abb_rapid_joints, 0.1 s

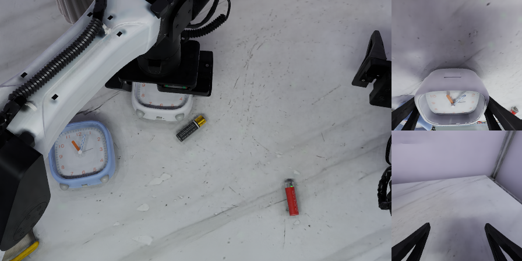R joints 5 103 25 60 10 7, 417 -290 72, 95 -9 -30, -11 -99 -6, 94. L joints -32 137 118 -78 4 -29, 355 59 31, -15 0 -99, -5 -100 1, 95. Camera 154 0 753, 19 1 -98, 4 -100 0
T_ROB_R: MoveAbsJ [4.9,102.6,25.2,60.4,9.9,6.8], vmax, fine, tool0;
T_ROB_R: g_MoveTo 94.2;
T_ROB_L: MoveAbsJ [-32.4,136.7,117.5,-78.0,4.4,-29.1], vmax, fine, tool0;
T_ROB_L: g_MoveTo 94.8;

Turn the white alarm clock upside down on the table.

T_ROB_L: MoveAbsJ [-32.5,137.1,117.4,-78.1,4.5,-29.2], vmax, fine, tool0;
